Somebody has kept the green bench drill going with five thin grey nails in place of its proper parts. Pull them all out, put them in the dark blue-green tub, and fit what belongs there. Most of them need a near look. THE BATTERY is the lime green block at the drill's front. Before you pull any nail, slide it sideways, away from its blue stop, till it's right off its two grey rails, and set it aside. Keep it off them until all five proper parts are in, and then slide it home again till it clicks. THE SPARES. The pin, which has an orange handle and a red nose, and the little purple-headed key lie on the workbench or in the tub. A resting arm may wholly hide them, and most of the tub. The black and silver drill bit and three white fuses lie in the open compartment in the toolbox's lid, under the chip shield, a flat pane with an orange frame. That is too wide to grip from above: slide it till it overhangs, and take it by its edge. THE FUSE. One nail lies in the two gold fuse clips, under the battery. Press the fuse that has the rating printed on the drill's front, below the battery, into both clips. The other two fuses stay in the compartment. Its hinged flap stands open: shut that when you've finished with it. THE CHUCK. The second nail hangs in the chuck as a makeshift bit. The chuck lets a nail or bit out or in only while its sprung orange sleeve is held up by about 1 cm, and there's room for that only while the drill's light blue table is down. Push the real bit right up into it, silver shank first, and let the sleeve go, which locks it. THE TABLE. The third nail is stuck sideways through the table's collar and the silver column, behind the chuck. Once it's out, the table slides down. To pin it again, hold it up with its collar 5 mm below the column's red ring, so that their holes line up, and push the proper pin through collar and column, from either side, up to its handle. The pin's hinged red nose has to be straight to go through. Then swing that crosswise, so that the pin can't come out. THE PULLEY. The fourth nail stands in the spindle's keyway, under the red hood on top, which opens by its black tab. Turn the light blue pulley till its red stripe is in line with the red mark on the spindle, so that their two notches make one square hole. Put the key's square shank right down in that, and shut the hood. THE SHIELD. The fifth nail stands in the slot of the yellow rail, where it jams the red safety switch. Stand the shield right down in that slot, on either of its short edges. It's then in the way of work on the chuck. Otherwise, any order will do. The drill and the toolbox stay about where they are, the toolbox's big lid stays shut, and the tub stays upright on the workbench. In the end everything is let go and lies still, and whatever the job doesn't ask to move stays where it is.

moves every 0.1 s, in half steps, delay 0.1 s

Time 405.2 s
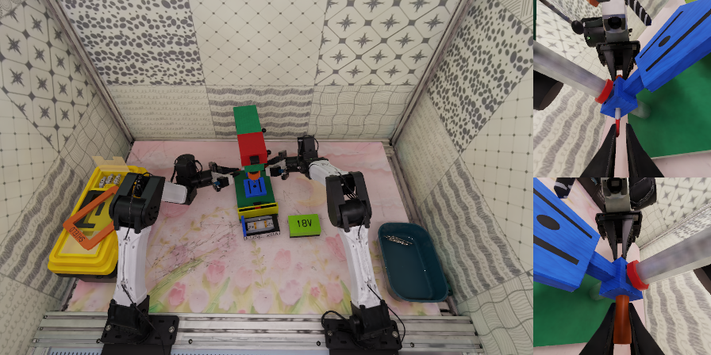C553 R498700415404526514489424564017 L476701410591516538511579440013

R475496484500492502500 L494484506493512492500
R475496484502492502500 L498478496498510494500
R475496486502492502500 L501472488500508494500
R477496486502492502500 L503470484504506496495
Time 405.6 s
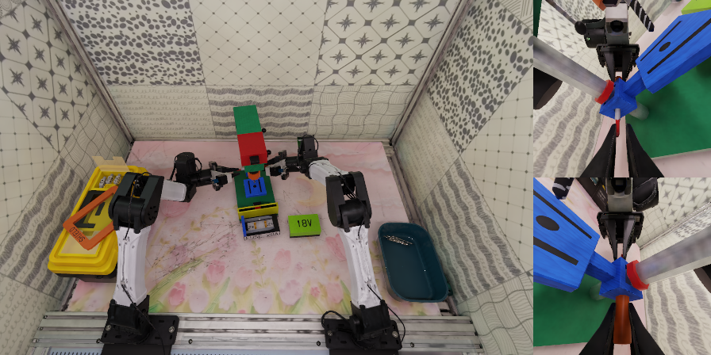C553 R498700415405526514489425565017 L476701410592517534510576435013

R475496486502492502500 L503466482504506496495
R475496486502492504500 L503470484504506496494
R477496486502492504500 L503478490502506496500
R477496486502492504500 L502488498502506496500
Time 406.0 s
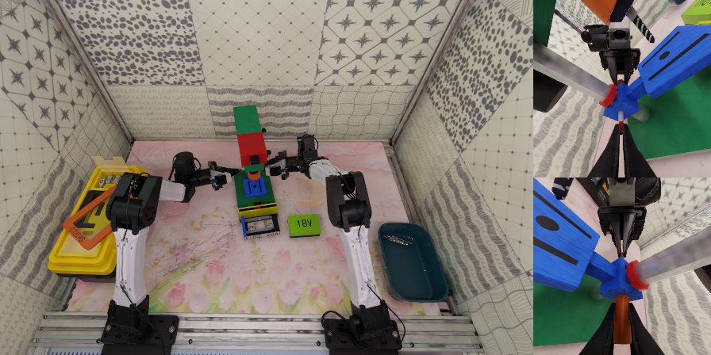C553 R498700415405527514488425565017 L476698409592516535511576436004

R477496486502492504500 L498492504502506498500
R475496486502492504500 L499496508502506498500
R475496486502492504500 L497500514502506498500
R477496486502492504500 L497504518504504498500
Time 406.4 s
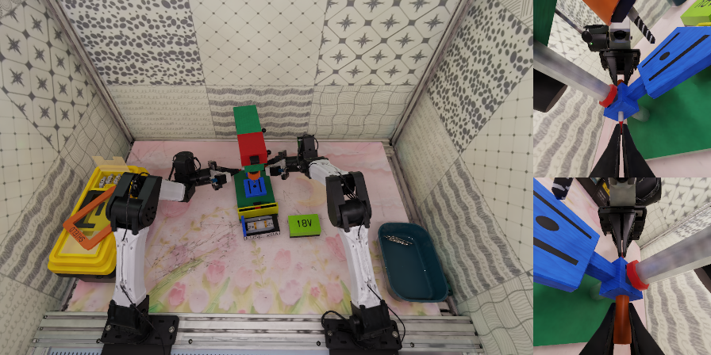C553 R498700415405527514488425565017 L476698409593517533510575435004

R477496486502492504500 L498510522506504498500
R477496486502492504500 L496514526
R477496486502492504500 L496516532
R475496486502492504500 L496520536506494502500
